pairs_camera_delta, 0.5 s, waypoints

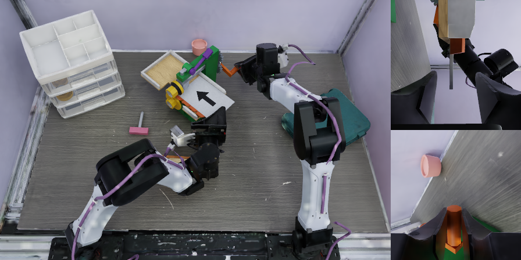R 155 -220 1126, -15 -45 88, 45 76 46, 17. L 74 -46 982, 1 -87 49, -1 -49 -87, 49. Camera 980, 0 -49 -87

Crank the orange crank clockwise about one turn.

R: position x=+2 y=+4 z=+4 rotation rx=-1.4 ry=+0.5 rz=-0.1 grip=-16 | L: position x=-6 y=-11 z=+11 rotation rx=-0.2 ry=-1.6 rz=-1.4 grip=+1
